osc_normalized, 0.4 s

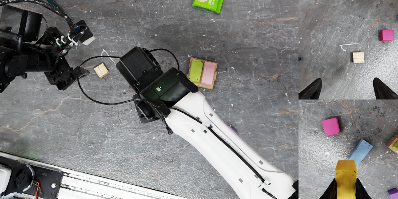R 254 7 83, 10 4 -99, 54 -84 3, 28. L 315 229 93, 35 -35 -87, -72 -69 -1, 80. Camera 141 0 755, 17 4 -98, 23 -97 0

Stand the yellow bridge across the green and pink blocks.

[0.396, -0.370, -0.007, 0.009, 0.003, 0.715, 1.00, 0.000, 0.000, 0.000, 0.000, 0.000, 0.000, -0.75]
